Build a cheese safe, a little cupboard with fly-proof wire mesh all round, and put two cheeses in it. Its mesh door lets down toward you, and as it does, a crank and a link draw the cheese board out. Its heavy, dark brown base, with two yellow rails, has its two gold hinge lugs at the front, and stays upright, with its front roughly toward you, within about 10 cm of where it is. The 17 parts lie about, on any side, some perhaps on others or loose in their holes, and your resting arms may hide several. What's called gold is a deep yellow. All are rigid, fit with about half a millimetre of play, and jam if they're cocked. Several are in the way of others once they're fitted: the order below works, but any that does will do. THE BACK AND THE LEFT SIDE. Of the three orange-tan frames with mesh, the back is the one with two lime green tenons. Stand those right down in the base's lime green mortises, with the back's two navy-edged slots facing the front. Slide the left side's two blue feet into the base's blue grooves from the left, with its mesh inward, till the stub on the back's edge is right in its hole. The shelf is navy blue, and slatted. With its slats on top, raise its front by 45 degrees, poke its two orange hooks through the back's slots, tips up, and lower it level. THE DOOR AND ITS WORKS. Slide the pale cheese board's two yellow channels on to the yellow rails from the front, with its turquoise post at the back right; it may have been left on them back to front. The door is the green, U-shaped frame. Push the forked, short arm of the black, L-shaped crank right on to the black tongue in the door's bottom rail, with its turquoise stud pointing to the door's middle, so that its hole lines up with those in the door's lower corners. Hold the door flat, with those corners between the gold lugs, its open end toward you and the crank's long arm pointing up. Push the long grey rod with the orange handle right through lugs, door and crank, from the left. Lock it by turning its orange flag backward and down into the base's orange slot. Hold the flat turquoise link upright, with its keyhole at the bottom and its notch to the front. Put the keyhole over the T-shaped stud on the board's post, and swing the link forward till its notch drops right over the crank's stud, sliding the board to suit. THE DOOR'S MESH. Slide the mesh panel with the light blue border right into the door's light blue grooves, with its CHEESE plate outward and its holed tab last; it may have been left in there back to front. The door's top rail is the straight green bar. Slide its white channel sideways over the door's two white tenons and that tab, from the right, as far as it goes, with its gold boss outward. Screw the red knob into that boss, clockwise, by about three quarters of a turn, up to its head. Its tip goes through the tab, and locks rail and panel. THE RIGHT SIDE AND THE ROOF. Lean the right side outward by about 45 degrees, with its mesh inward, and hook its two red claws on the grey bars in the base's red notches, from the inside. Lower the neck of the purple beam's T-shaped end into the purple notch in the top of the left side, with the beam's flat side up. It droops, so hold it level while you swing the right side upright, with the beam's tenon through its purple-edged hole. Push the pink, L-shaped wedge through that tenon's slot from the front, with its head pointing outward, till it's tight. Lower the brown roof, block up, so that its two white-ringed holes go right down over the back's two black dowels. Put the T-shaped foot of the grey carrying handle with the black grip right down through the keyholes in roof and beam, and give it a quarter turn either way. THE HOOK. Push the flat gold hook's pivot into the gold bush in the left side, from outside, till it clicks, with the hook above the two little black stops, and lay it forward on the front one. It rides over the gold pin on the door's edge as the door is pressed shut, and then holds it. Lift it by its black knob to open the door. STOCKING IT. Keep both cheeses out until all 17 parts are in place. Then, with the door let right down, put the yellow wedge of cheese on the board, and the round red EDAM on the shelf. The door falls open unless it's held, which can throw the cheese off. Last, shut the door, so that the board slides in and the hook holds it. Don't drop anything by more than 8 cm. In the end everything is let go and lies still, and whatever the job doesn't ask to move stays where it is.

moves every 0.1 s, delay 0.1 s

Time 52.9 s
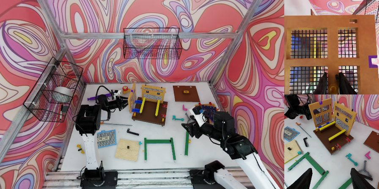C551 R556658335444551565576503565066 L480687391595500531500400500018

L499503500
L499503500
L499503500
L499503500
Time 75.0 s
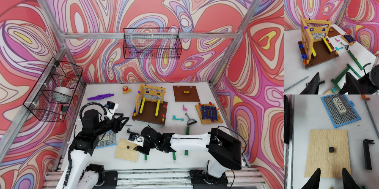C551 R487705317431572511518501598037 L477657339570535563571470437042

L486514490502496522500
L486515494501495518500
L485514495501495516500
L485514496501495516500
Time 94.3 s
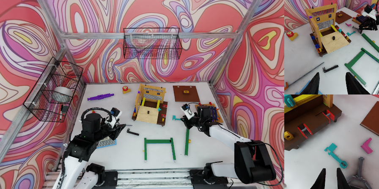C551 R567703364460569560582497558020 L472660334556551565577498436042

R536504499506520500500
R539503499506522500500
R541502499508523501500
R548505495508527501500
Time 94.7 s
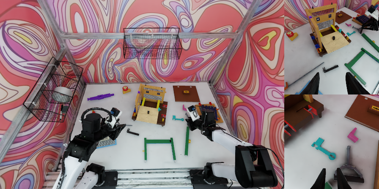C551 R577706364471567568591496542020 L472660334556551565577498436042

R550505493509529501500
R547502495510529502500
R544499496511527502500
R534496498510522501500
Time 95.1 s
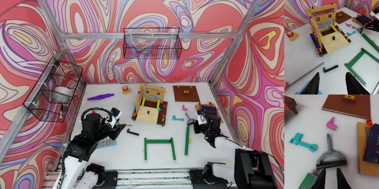C551 R590710361487564576598497519020 L472660334556551565577498436042

R529494499509520500500
R526493499509518500500
R527495497508518500500
R525497496508517500500
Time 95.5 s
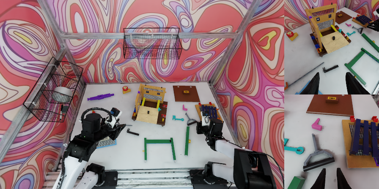C551 R597710360499559581600499502020 L472660333556551565577498436042

R519497497506513500500
R517497498506513500500
R517499499505513500500
R517501498505515500500
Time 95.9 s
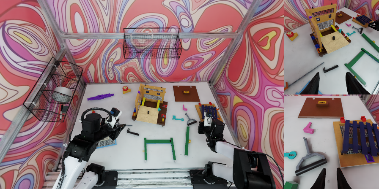C551 R600709361505556583600500495020 L472660333556551565577498436042

R518502497505515500500
R518501498506515501500
R515499498505513500500
R512497497505510500500
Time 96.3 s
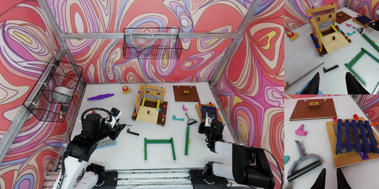C551 R603711361512554583599501485020 L472660334556551565577498436042

R510496497504508499500
R508498496503506499500
R507499495502506499500
R506500495502505499500
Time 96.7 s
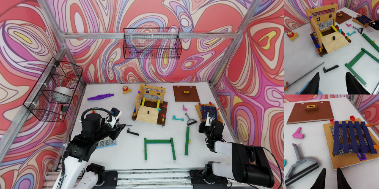C551 R605710361514553584598502482020 L472660334556551565577498436042

R505500496502505499500
R504498498502503499500
R502497500
hold
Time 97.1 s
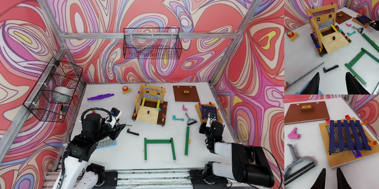C551 R606710360518552584597502478020 L472660334556551565577498436042

hold
hold
hold
R501505508
R504508515
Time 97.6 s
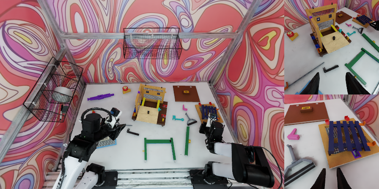C551 R607710360519551584597501477020 L472660334556551565577498436042

R505511520
R505502520
R505495521505499499500
R504495519505499499500
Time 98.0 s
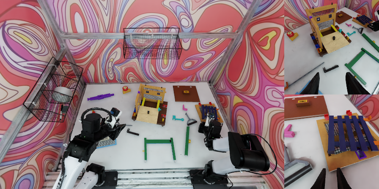C551 R607715363519554582597501477020 L472660334556551565577498436042

R504500518503499500500
R504500516
R504499515
R504500514
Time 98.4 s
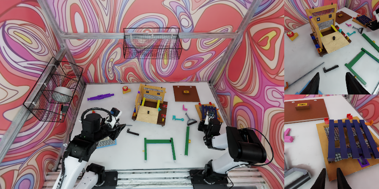C551 R608715367519552583597501477020 L472660334556551565577498436042

R504502514
R503502512
R502501510
R502500507
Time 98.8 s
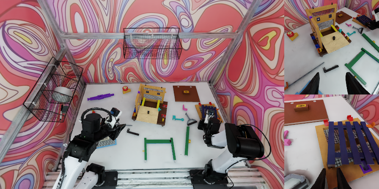C551 R608716369519551584597501477020 L472660334556551565577498436042

R501500506
R501500505
R501500505
R501500504
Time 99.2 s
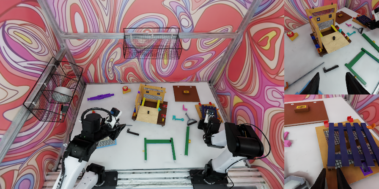C551 R609716370519551584597501477020 L472660334556551565577498436042

R501501502
hold
hold
hold
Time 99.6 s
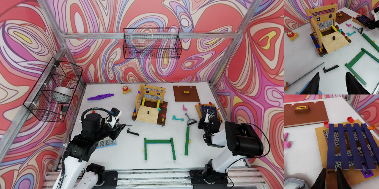C551 R609716371518551584597502478020 L472660334556551565577498436042

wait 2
R500500502
R500502503
R501503505
R501504506
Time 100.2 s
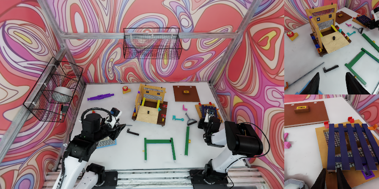C551 R609716372518551584597502478020 L472660334556551565577498436042

R501503508
R501502507
R501501504
hold
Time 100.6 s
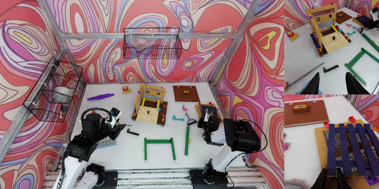C551 R609718374518551584597502478020 L472660334556551565577498436042

hold
hold
R500500500500500499481
R500500500500500499481
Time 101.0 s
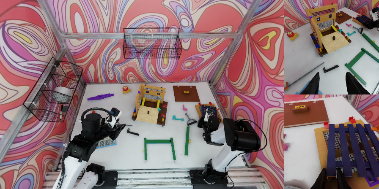C551 R609718374518551584597502478017 L472660334556551565577498436042

R500496500500500499488
R500492500500500500488
R500483500500500500488
R500474500
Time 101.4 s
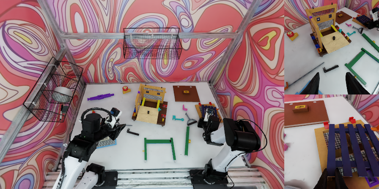C551 R609717374518551584598502478014 L472660334556551565577498436042

R500465501
R500462500
R500478497
R499493495496500500490
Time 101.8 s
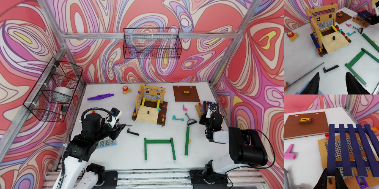C551 R610705375518547586598502478014 L472660334556551565577498436042

R499506494495500501490
R499505495496500500490
R500501497
R500500498
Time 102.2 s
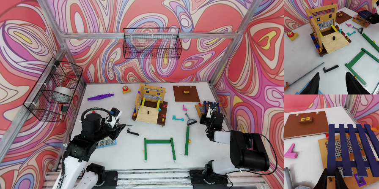C551 R609706374518550585598502478014 L472660334556551565577498436042

R500498499
R500496500
R500496500
R500495501
